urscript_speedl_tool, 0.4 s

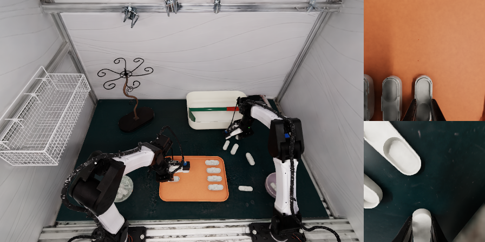R 320 849 617, -2 100 8, -33 -8 94, 23. L -41 832 372, 37 93 -1, 2 -1 -100, 20. Camera 865, 1 76 65, 100 -1 0

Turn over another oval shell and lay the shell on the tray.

speedl(in_tool([0.000, 0.000, 0.000, 0.00, 0.00, 0.00]), a=5) # right
rq_move(208) # right
speedl(in_tool([0.000, 0.000, 0.000, 0.00, 0.00, 0.00]), a=5) # left
rq_move(181) # left
